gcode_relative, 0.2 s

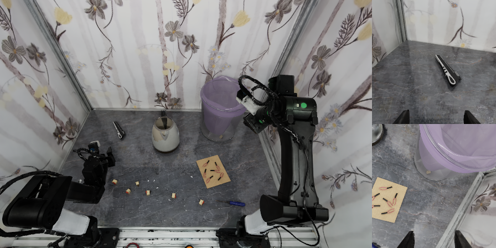R 330 -306 378, 57 9 -81, 55 -78 30, 40. L 352 333 120, 95 23 -21, 24 -97 4, 51. Camera -114 -52 864, 65 -2 -76, 0 -100 2

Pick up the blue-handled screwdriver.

T1 G91 G1 X-28.5 Y-3.8 Z-28.9 A-0.9 B3.5 C5.1 S39.7
T2 G91 G1 X-12.4 Y-3.5 Z-1.5 A2.1 B4.6 C-2.9 S43.4
